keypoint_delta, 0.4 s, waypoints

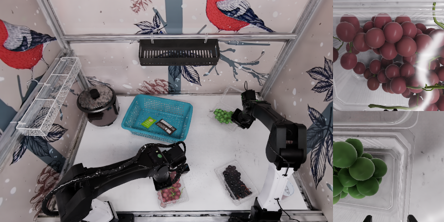R 381 815 582, -1 95 32, 79 20 -58, 30. L -23 784 258, 5 100 5, 27 3 -96, 0. Camera 885, -1 77 64, 100 1 0

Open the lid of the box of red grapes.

R501530507496504493504503486 L497527495490500489491501489
